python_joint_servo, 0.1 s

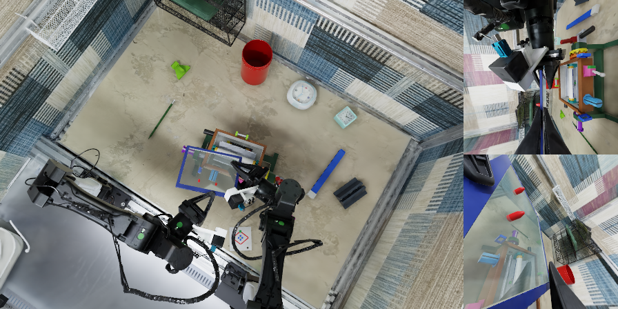R joints 16 79 45 15 -66 -69, 283 -61 246, 10 99 -13, 64 4 77, 28. L joints -87 89 71 -24 -71 46, 178 -51 282, 95 -20 -23, -24 -1 -97, 4. Camera 163 -126 1189, 16 9 -98, 53 -85 0
right.servo_j([0.288, 1.375, 0.785, 0.254, -1.160, -1.204])
right.gripper.move(0.028)
left.servo_j([-1.526, 1.549, 1.239, -0.425, -1.234, 0.800])
left.gripper.move(0.004)

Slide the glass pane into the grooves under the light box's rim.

right.servo_j([0.288, 1.375, 0.788, 0.267, -1.161, -1.209])
right.gripper.move(0.044)
left.servo_j([-1.529, 1.551, 1.234, -0.432, -1.238, 0.803])
left.gripper.move(0.000)
